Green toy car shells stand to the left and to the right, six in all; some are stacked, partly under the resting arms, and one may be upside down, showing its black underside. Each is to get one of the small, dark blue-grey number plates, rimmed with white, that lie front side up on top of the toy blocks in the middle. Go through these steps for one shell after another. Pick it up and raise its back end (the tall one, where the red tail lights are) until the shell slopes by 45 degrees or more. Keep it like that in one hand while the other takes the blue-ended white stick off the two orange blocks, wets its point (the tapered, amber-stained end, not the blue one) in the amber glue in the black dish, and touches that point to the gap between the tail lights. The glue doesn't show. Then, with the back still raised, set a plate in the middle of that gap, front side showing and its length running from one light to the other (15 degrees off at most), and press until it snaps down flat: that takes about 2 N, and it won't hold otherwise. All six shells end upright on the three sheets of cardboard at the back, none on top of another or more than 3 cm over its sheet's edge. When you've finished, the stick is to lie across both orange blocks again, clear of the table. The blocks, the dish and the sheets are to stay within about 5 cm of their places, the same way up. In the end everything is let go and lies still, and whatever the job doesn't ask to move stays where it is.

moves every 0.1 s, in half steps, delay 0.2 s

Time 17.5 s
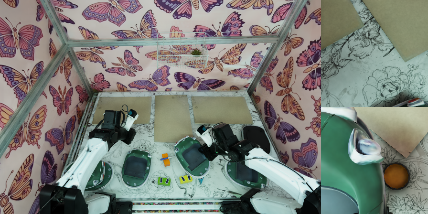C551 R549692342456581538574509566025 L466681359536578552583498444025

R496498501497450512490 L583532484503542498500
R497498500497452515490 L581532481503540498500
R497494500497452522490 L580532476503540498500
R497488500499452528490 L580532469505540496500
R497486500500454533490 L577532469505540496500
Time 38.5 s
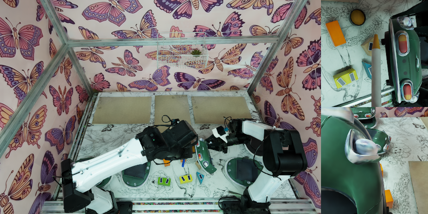C551 R550683342403524493493502600025 L524659322546584529589455487007

R500504497 L483536531532552503494
L485538529532552503494
L485538529532554503494
L486538528534554502494
L488536527534554502494
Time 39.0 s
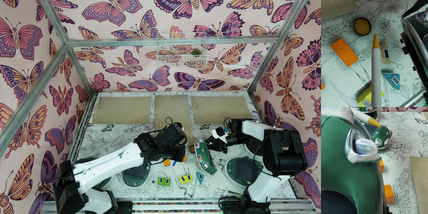C551 R550685342404527492492500600025 L521674328552581528582463456007

L489536526534554502494
L492536526534554502494
L491542527532554503494
L491550527532554506494
L491558527530554507494
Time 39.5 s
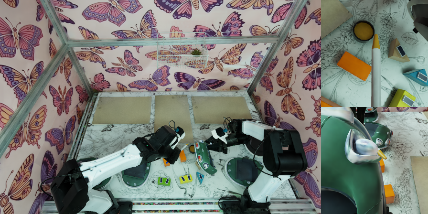C551 R550685342404527492492501600025 L519685333559577524564474428007

L491560524530556507494
L491558524529556505494
L491554522526550505494
L492548516522542503494
L494532509517530502494
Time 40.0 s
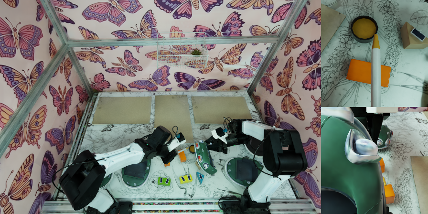C551 R550685342404527492492501600025 L518699338562576518539489409007

L494526505510520503494
L494522505506512501494
L490526503501506502494
L487522500
L488518501
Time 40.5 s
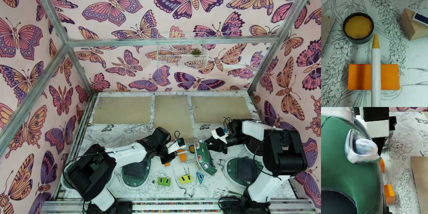C551 R550685342404527492492501600025 L519705340565574515524499403007

L490516503
L488522501495500504494
L484526499494500505494
L484526499494500505494
L484518499494498505494
